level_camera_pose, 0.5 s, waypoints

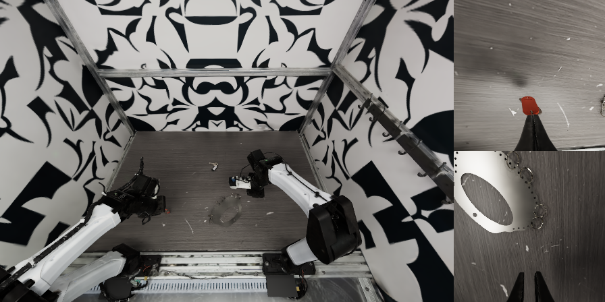R 109 700 320, -23 97 4, 7 -2 100, 13. L -274 708 248, 15 95 26, 97 -20 16, 3. Camera 802, 1 78 63, 100 -1 0
R527675330477597504507498600013 L432677312515595526597480516003

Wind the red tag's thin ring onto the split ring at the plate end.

R499679317474596508493490599013 L428674319539586533591459501000
